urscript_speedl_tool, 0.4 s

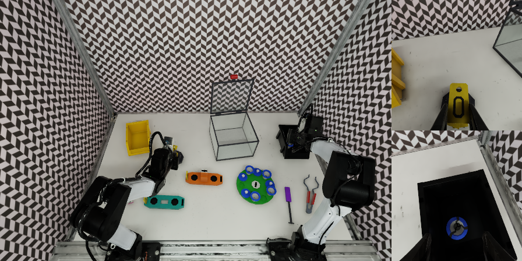R 481 777 593, 16 72 68, 97 0 -23, 59. L -118 776 507, 17 44 88, 98 1 -20, 25. Camera 886, -1 77 63, 100 1 0

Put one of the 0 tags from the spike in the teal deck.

speedl(in_tool([0.000, 0.000, 0.000, 0.00, 0.00, 0.00]), a=5) # right
rq_move(94) # right
speedl(in_tool([0.016, 0.006, -0.023, -0.15, -0.48, 0.52]), a=5) # left
rq_move(197) # left
